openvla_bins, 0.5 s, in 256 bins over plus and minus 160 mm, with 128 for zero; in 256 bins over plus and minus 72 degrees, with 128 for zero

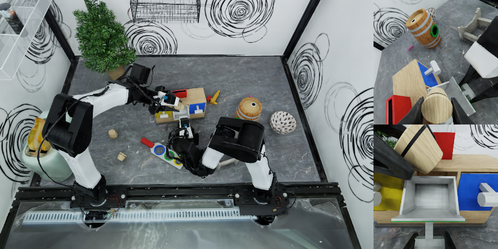R -17 2 951, -16 -72 67, 99 -13 10, 32. L -38 -74 894, 83 24 50, -24 97 -8, 33. Camera 881, 1 -51 -86

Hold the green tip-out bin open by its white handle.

128 128 128 128 128 128 72 134 135 139 129 129 128 62
